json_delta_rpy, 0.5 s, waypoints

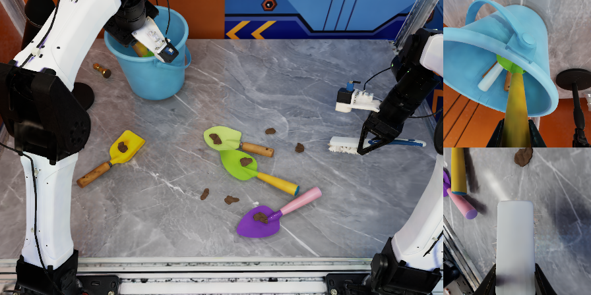R 299 -323 90, -25 34 -91, 76 -51 -41, 32. L 513 196 227, 51 18 -84, -71 64 -29, 23. Camera -116 4 720, 55 -1 -84, -1 -100 0

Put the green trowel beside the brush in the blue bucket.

{"right": {"rotation": {"roll": 0.1, "pitch": 0.1, "yaw": 0.1}, "grip": 0.00}, "left": {"position": {"x": -1.2, "y": 0.1, "z": 2.3}, "grip": 0.41}}
